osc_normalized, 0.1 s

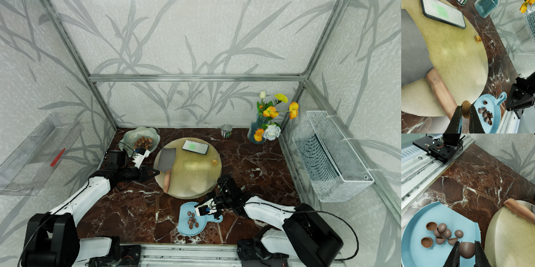R 151 -43 101, -3 88 -48, 88 25 41, 20. L 298 145 167, 31 -80 -51, -48 -60 64, 10. Camera -112 -62 888, 67 -1 -75, -3 -100 -2

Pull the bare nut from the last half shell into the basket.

[-0.005, -0.005, -0.064, -0.106, -0.001, 0.001, 0.84, 0.075, 0.048, -0.009, 0.049, -0.008, 0.014, 1.00]
